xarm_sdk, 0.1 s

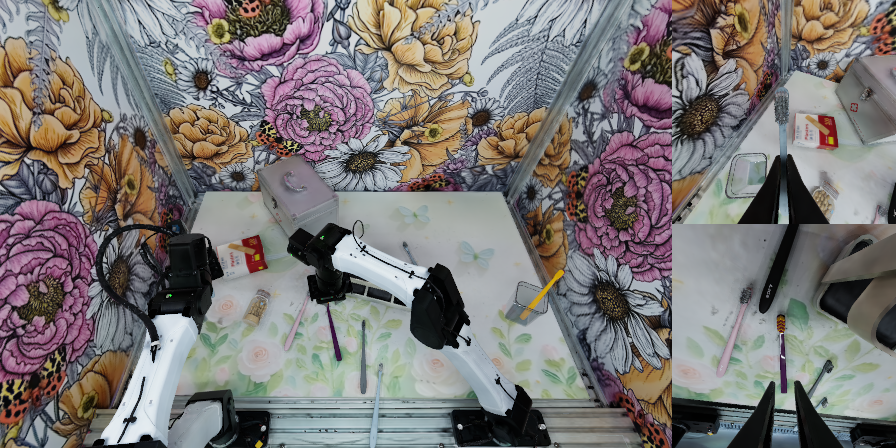R 274 69 90, -2 -1 -100, 19 -98 1, 21. L 311 383 229, 75 38 -54, 45 -89 0, 7. Camera -140 55 883, 65 0 -76, 0 -100 0
right.set_servo_cartesian([273.9, 69.1, 89.7, 179.5, 1.3, 11.0])
right.set_gripper_position(194)
left.set_servo_cartesian([311.1, 382.8, 229.0, 179.5, -57.1, 27.1])
left.set_gripper_position(62)

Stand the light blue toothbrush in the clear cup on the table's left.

right.set_servo_cartesian([275.4, 69.7, 85.9, 179.5, 1.0, 10.8])
right.set_gripper_position(200)
left.set_servo_cartesian([310.2, 386.8, 229.9, 179.0, -57.8, 27.5])
left.set_gripper_position(0)
